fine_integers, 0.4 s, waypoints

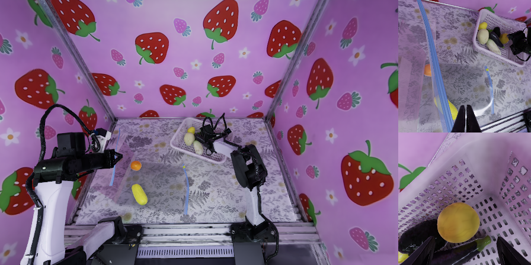R 490 -168 78, 65 -24 -72, -69 -58 -43, 76. L 239 265 318, 59 -36 -72, -14 -93 34, 3. Camera -110 -59 900, 63 -1 -78, -1 -100 0
49027,-16799,7777,-24559,13683,-11133,7629,23879,26469,31819,26115,-253,9016,295

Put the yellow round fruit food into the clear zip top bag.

53252,-16829,3665,-24539,13257,-10896,7724,23870,26464,31815,26104,-264,9033,0
